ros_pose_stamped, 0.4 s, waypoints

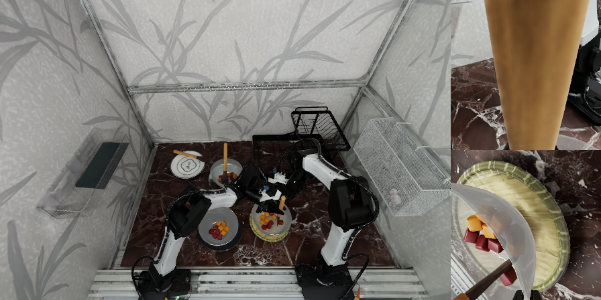R 268 -197 97, -29 37 -88, 57 -67 -47, 5. L 205 -169 147, -51 -84 -15, -85 52 -2, 17. Camera -132 36 904, 67 1 -75, -3 -100 -4
right_pose: {position: {x: 0.2680, y: -0.1969, z: 0.0967}, orientation: {x: -0.912, y: -0.332, z: 0.073, w: 0.230}}
right_gripper: {position: 0.0055}
left_pose: {position: {x: 0.2045, y: -0.1685, z: 0.1469}, orientation: {x: 0.366, y: -0.663, z: 0.324, w: 0.567}}
left_gripper: {position: 0.0166}

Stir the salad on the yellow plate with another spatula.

right_pose: {position: {x: 0.2679, y: -0.1968, z: 0.0969}, orientation: {x: -0.912, y: -0.332, z: 0.073, w: 0.230}}
right_gripper: {position: 0.0016}
left_pose: {position: {x: 0.2216, y: -0.1131, z: 0.1470}, orientation: {x: 0.400, y: -0.650, z: 0.354, w: 0.540}}
left_gripper: {position: 0.0000}
